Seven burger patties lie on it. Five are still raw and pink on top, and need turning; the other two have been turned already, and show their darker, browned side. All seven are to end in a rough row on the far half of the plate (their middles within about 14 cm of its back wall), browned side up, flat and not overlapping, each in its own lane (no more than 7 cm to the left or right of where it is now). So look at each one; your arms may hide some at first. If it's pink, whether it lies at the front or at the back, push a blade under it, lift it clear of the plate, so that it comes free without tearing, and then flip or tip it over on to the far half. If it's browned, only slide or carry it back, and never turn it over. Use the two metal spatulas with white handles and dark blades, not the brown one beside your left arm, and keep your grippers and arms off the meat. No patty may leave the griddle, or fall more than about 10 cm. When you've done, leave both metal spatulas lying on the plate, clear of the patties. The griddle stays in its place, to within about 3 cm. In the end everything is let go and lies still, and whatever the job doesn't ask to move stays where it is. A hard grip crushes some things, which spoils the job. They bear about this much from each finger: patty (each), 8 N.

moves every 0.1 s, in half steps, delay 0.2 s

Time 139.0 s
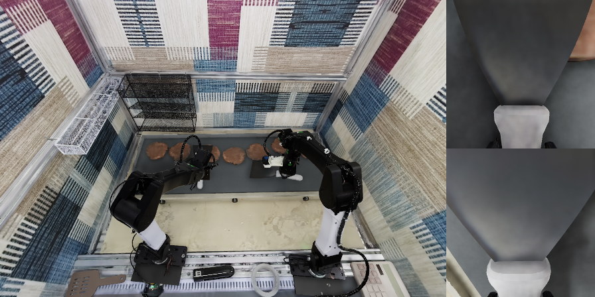C550 R575691369502600497524502597030 L472697379499582557600501500031

R521492518516494503490 L511438571571492493490
R503504515514494503490 L507446558562492495490
R497508514511496504490 L505452550554494496490
R498508512511496504490 L502462541543494496490
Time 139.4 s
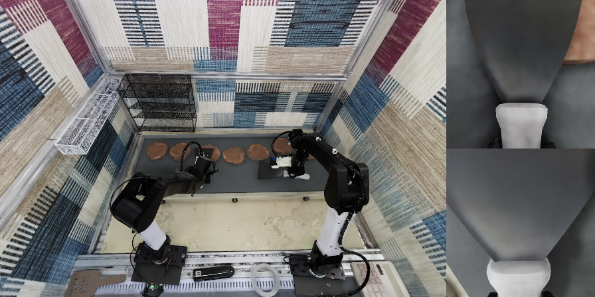C550 R583693371502600500520499598030 L472700379499573568600503499031

R498500510509498504490 L502462541536492494490
R500500500506498503490 L503464539529492495490
R499496496502498502490 L503466537525492497490
R500498490 L504468531523494496490
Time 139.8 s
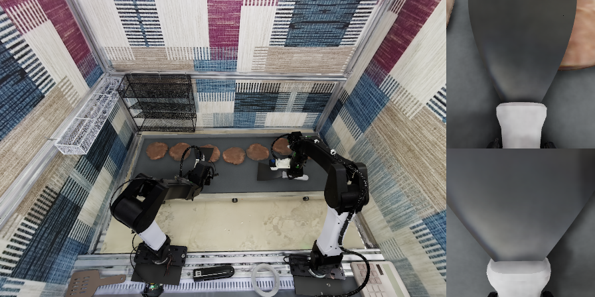C550 R583696372502600502519497598030 L472699380499566575600503499031

R500498488498498502490 L505470527521496496490
R501500484 L506474523519496497490
R501500486496498501490 L506476523517498497490
R501500484 L506476523517498497490
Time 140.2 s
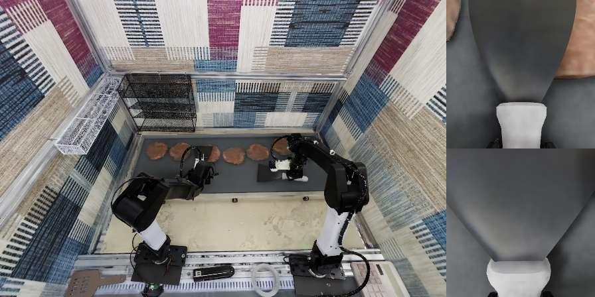C550 R583698371502600501519498598030 L471699381498564577600503500031

R500494490 L506476522517498497490
R500494490 L506474522517498497490
R500494490 L506474523517498497490
R500494490 L506474523517498497490
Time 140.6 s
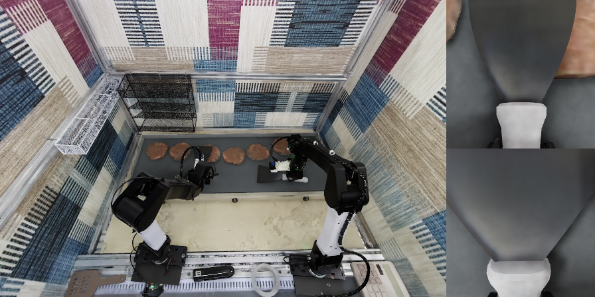C550 R583699370502600500519499598030 L471699381498564577600503500031

R500494490 L506474523517498497490
R500494490 L506476522515496495490
R500496490 L507478518513498494490
R500496490 L508482514509498496490
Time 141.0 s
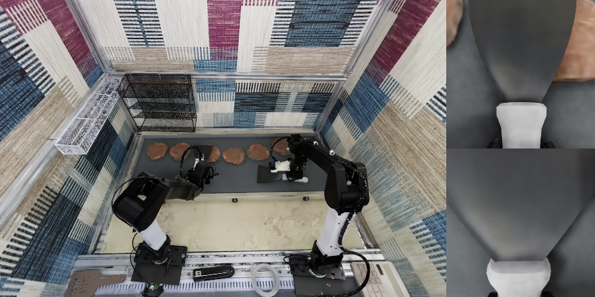C550 R583699370502600501519499598030 L471698382497562578600504500031

R500496490 L506488509507500497490
R500496492 L505494505
R499496494 L504496503
R499496496
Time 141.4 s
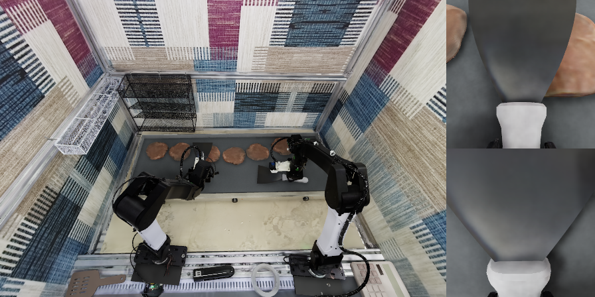C550 R583699369502600501518499598030 L472696384497558581600502502031

R498496500
R499496504
R499496506
R499496508
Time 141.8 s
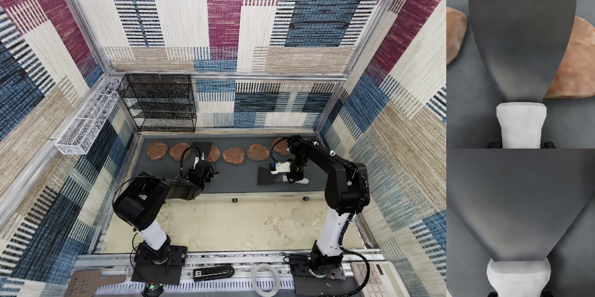C550 R583699368502600498518501598030 L472696384497558581600502502031

R498496510
R499496508
R500498508
R500498508
R500498508
R499498508
R499500506
R499498506
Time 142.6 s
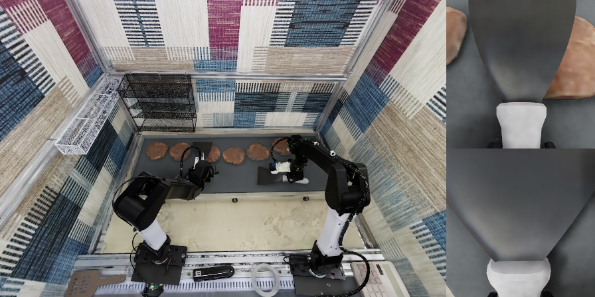C550 R583698368502600499518501598030 L472696384497558581600502502031

R499500504
hold
hold
hold
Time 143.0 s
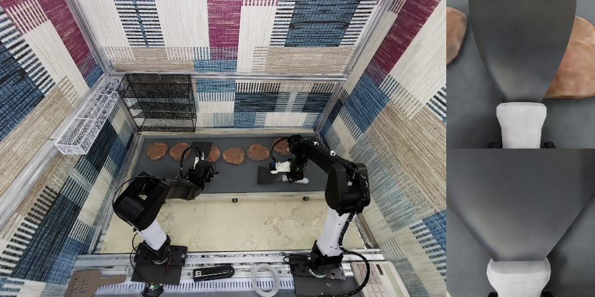C550 R583698368502600499518500598030 L472696384497558581600502502031

hold
R500498502500502500525 L494486487486500501490
R500500502500502500525 L489472471468500506490
R500498502500502500523 L480460454458492504490
R502502498 L470460442453486503490
R500502498 L481482415447480502490
L495502395442480505490
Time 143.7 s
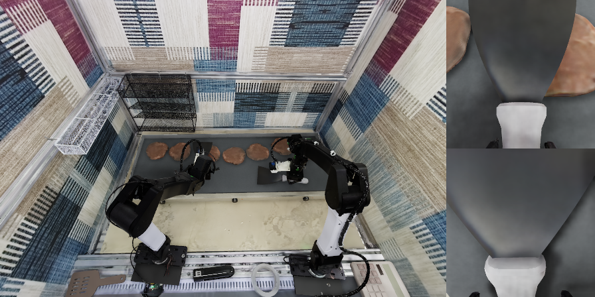C550 R583698369502600500518500598054 L471690382495566575600505502031

L499514406452484505490
L518502414460488505490
L527490424467490504490
L542476429469492500490
